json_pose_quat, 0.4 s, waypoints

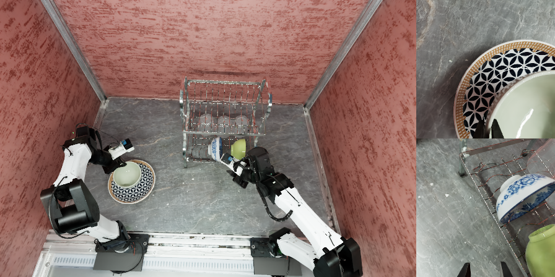R 267 -116 169, 47 54 -70, 86 -48 21, 25. L 297 339 115, 20 -39 -90, -82 -57 7, 6. Camera -81 -11 991, 51 -1 -86, 3 -100 3
{"right": {"position": [0.267, -0.116, 0.169], "rotation": [0.106, -0.775, -0.501, -0.370], "gripper": 0.025}, "left": {"position": [0.297, 0.339, 0.115], "rotation": [0.133, 0.867, -0.443, 0.183], "gripper": 0.006}}

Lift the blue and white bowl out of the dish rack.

{"right": {"position": [0.298, -0.138, 0.168], "rotation": [0.242, -0.801, -0.373, -0.401], "gripper": 0.031}, "left": {"position": [0.288, 0.330, 0.117], "rotation": [0.173, 0.864, -0.438, 0.177], "gripper": 0.000}}
